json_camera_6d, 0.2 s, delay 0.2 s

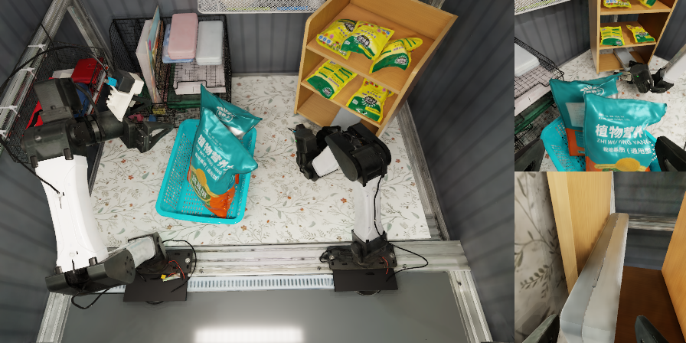R 275 -129 1070, 66 -53 53, 13 -61 -78, 60. L -230 -129 681, 70 -34 63, 66 65 -38, 90. Camera 936, -2 -46 -89
{"right": {"position": [0.275, -0.129, 1.070], "rotation": [-0.736, -0.591, 0.331, 0.134, -0.606, -0.784], "gripper": 0.060}, "left": {"position": [-0.230, -0.129, 0.681], "rotation": [0.283, -0.680, -0.676, 0.657, 0.651, -0.380], "gripper": 0.090}}

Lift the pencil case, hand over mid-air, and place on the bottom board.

{"right": {"position": [0.245, -0.101, 1.043], "rotation": [-0.758, -0.568, 0.321, 0.134, -0.617, -0.776], "gripper": 0.060}, "left": {"position": [-0.230, -0.129, 0.681], "rotation": [0.283, -0.679, -0.677, 0.657, 0.652, -0.379], "gripper": 0.090}}
